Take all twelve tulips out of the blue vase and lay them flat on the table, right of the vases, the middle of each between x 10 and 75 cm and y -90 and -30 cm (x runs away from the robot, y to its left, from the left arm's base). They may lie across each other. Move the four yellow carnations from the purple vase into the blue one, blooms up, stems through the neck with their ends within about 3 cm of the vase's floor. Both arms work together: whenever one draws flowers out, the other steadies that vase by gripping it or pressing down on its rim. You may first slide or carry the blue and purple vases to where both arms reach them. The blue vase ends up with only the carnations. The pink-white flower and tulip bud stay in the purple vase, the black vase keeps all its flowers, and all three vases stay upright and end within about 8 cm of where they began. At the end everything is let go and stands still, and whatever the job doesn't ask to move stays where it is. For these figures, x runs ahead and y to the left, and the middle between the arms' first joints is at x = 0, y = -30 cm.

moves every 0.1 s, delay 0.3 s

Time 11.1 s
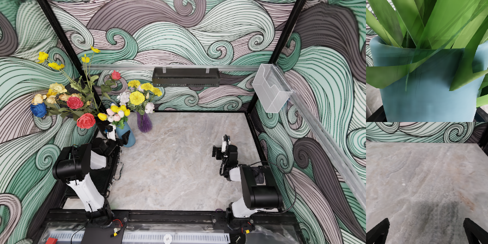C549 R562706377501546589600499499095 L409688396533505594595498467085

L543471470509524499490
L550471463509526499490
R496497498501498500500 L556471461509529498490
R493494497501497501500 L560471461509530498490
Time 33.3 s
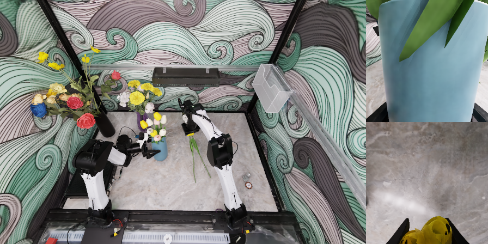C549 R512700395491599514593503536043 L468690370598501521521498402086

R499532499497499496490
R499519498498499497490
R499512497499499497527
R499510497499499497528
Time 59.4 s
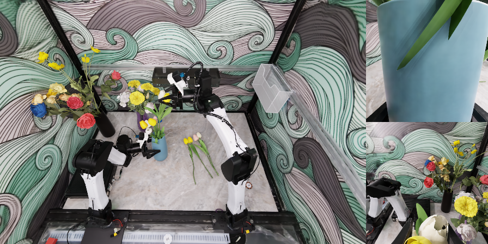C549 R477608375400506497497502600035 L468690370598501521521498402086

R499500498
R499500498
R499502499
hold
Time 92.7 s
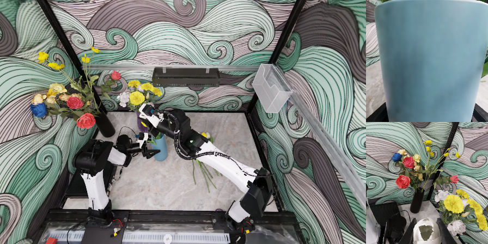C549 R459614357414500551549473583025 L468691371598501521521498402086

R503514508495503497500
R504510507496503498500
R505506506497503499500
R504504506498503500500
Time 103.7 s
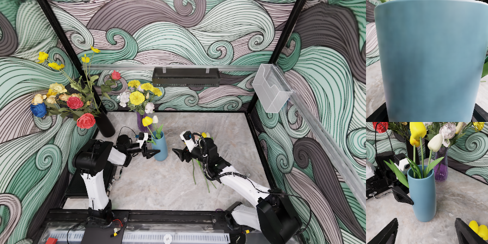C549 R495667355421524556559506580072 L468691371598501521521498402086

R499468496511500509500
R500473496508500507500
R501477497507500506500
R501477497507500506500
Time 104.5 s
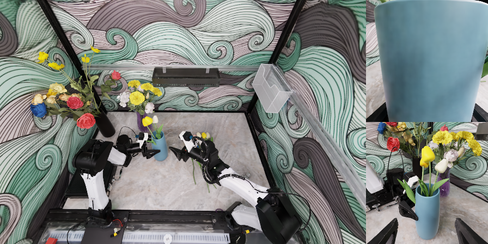C549 R492659354418509557557502582072 L468691371598501521521498402086

R500498499
hold
R500503500
R500503501
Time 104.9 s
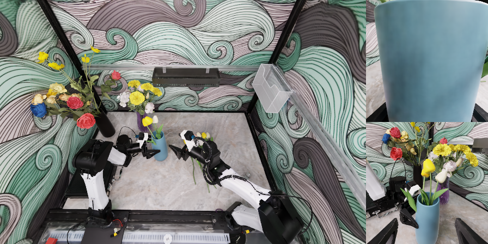C549 R492654353418502557557500582072 L468691371598501521521498402086

R500502500
R500502500
R500502501
R500502501
R500502500
R500502500
R492494508497500498495
R484486515495500496495
R471471526493499494490
R462462533491499492490
R461476533491499492490
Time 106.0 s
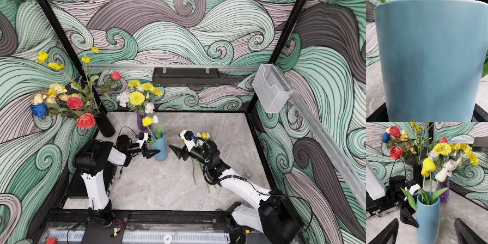C549 R491654354418504557557501582070 L468691371598501521521498402086

R463497529491500492494
R466517525492500493500
R467521524494501494500
R468512524497501497500
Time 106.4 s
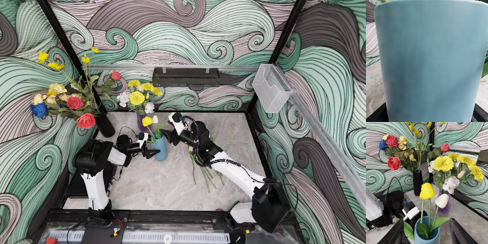C549 R479639364417508555555502583056 L468691371598501521521498402086

R468502524
R467497524
R467498524
R469500522
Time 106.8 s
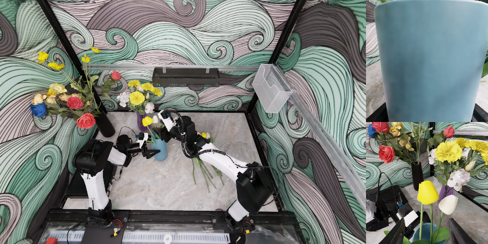C549 R469647371418518554555504583055 L468691371598501521521498402086

R472501520
R482499514
R490497508
R496496504501500501495
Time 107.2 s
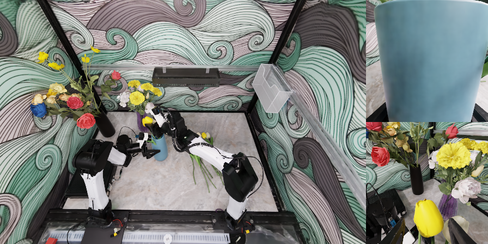C549 R459648378418518554556504583055 L468691371598501521521498402086

R496495504501500501495
R496495503501500501490
R496497503501500501490
R498501502500500500490
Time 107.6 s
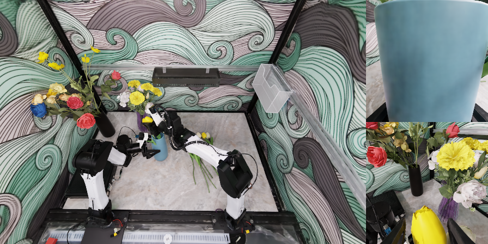C549 R456648380418518554556504583051 L468691371598501521521498402086

R498503501500500500490
R499501500500500500490
R500498500500500501490
R500497500500500501490
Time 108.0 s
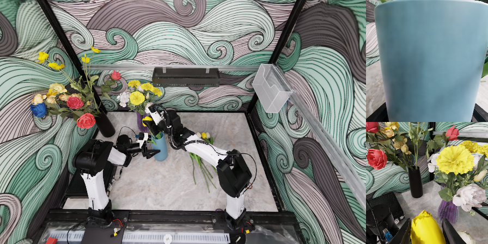C549 R455648381418517555556503583037 L468691371598501521521498402086

R500497500500500501490
R500498500500500501495
R500498500500500501495
R499488501501500501495
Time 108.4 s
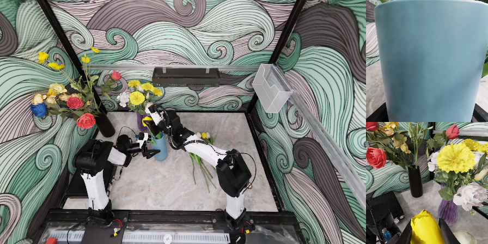C549 R455648381418517555556503583030 L468691371598501521521498402086

R498478501501500501505
R498462501
R500455500501500501500
R501453499
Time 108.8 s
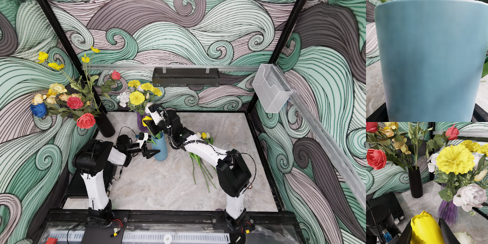C549 R455646381418516555556504583030 L468691371598501521521498402086

R502457498499500499500
R502461499497500498500
R502465499497500498500
R501477500496500497500
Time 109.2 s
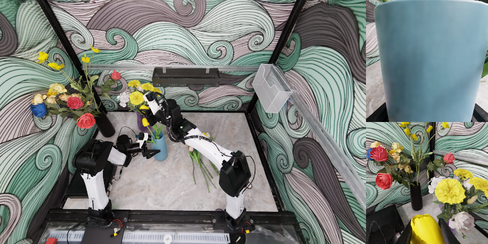C549 R454626381417508556556502583030 L468691371598501521521498402086

R501487501495500496500
R500504502494500495500
R500514503494500494500
R500520503494500494500
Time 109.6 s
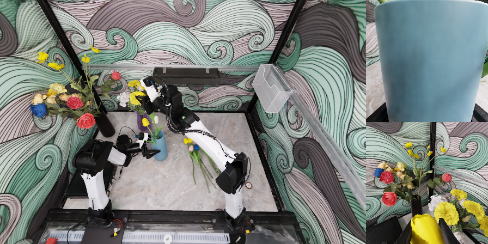C549 R454607381417502556556501583030 L468691371598501521521498402086

R500518503495500495500
R500512502497500497500
R501508502498500498500
R500506501
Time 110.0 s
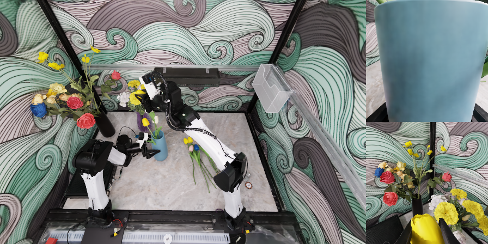C549 R454606381417506556556502583030 L468691371598501521521498402086

R500505501
R499505501
R500504501
R499503500
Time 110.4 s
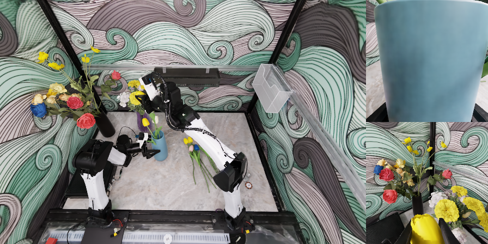C549 R454608381417508556556502583030 L468691371598501521521498402086

R499503500
R499503500
R500503501
R500503501
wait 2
R500497500
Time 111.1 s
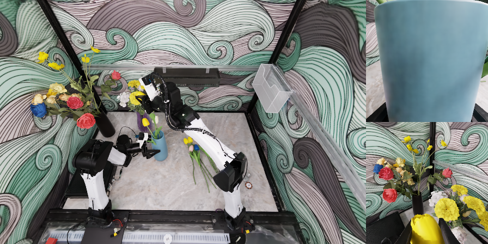C549 R454609381417509555556502583030 L468691371598501521521498402086

R500497500
R504485496502500502490
R507472493504500504490
R514451487507500507490
R521433482510500510490
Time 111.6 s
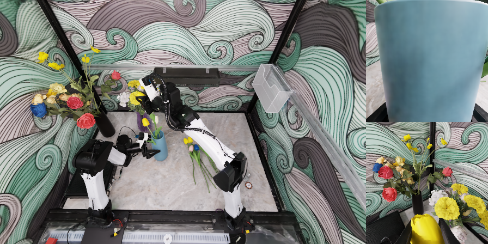C549 R454610381417510555556503583030 L468691371598501521521498402086

R530426478511500511490
R538426476510500511490
R547441482505502507490
R553451487502503505490
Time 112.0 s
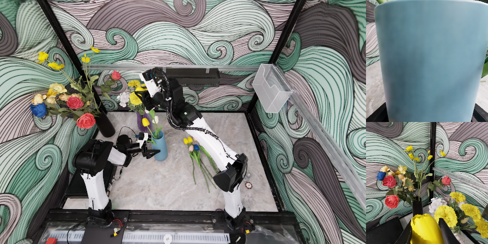C549 R456599379417502556556501583030 L468691371598501521521498402086

R554463490499504502490
R551482494494504499490
R547498497491504496490
R546509499488504494490
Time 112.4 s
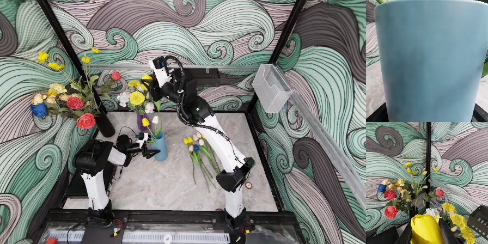C549 R468584378419493558559500581030 L468691371598501521521498402086

R533506495491503496490
R528512492491502495490
R526517490490502494490
R530524491489503493490
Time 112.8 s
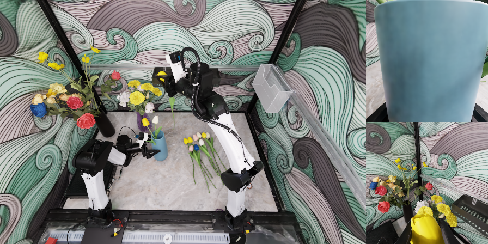C549 R482585382423502564564504576030 L468691371598501521521498402086

R526515492492503495490
R524519493492503494490
R523522493491502494490
R527530494489503492490
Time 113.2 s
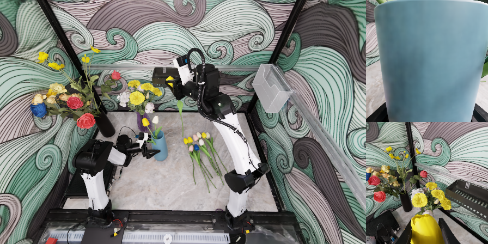C549 R489593383427514566568508573030 L468691371598501521521498402086

R523519493492502494490
R522519492493502494490
R522521491492502493490
R527529493490503492490
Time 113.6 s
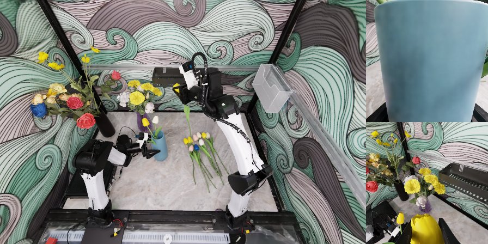C549 R496603385431527567572512569030 L468691371598501521521498402086

R522518492493502494490
R522520492493502494490
R522521492493502493490
R526528493491503492490
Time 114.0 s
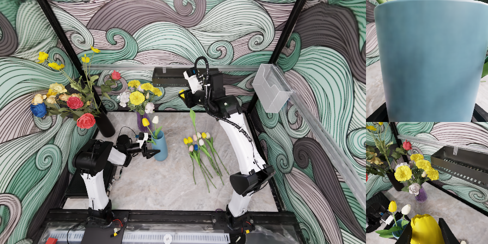C549 R502613386436539566575514565030 L468691371598501521521498402086

R521519492493502494490
R522520493493503494490
R523521494494503494490
R527529496492504493490
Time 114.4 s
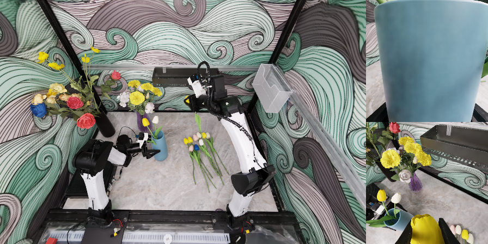C549 R508623387441550564578515560030 L468691371598501521521498402086

R522520494494503494490
R522518494495503494490
R522520495494503493490
R527529497492504492490
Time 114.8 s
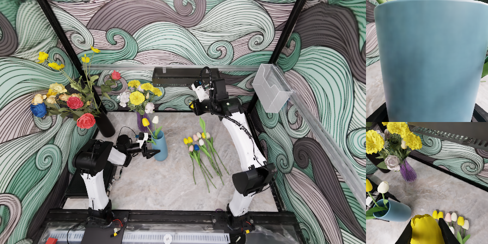C549 R515633388447559561581516556030 L468691371598501521521498402086

R522520497494503494490
R521525498493503493490
R522529499492503493490
R526538500489504492490
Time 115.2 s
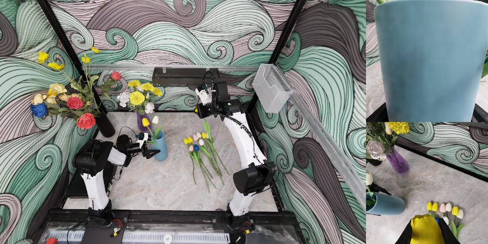C549 R521641389453566558584514552030 L468691371598501521521498402086

R521532500491503493490
R520533500490503493490
R521535500490503492490
R526540501488504492490
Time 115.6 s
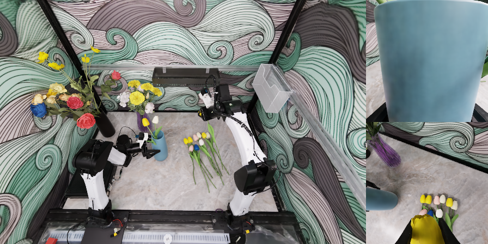C549 R527649390459573555587513547030 L468691371598501521521498402086

R521533499490504493490
R521534499490503493490
R522534498490503493490
R526539500488504492490
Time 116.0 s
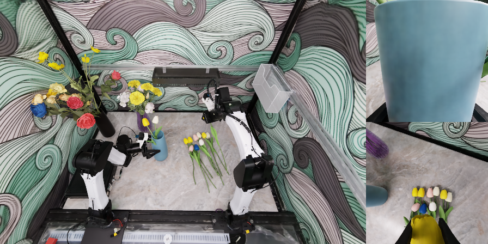C549 R533658391466580550590511543030 L468691371598501521521498402086

R522533499490504493490
R519535497489503493490
R518537496489503493490
R520541497488504492490
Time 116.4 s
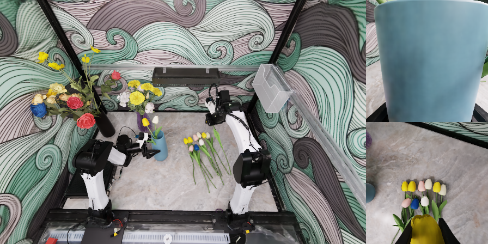C549 R539668393473585545592509538030 L468691371598501521521498402086

R517534497490503494490
R514536496491503494490
R512537496492503494490
R512543498491503493490
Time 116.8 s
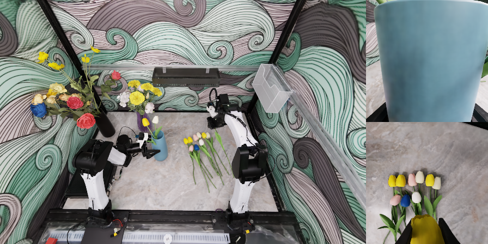C549 R544679393480591537594507534030 L468691371598501521521498402086

R510534499493503495490
R509535499493503495490
R508535498493503495490
R508540499493504495490
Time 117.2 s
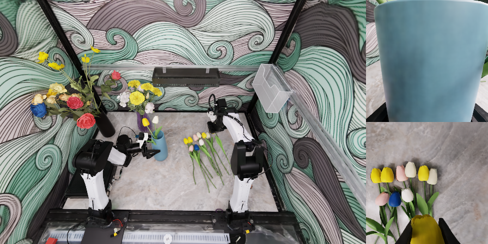C549 R547691393486594530595504531030 L468691371598501521521498402086

R506547498493504496490
R504549497495503497490
R503533499497502498490
R502527501
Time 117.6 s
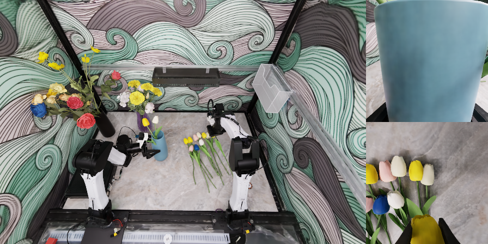C549 R549702393491597524596501529030 L468691371598501521521498402086

R501525503
R501520500
R501515498
R501507498499501499523
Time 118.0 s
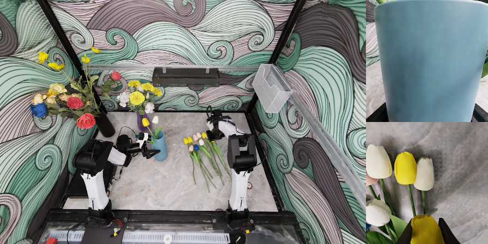C549 R550713393493597522596500527030 L468691371598501521521498402086

R501503497499501499523
R501503495498501499515
R500502494
R500501495
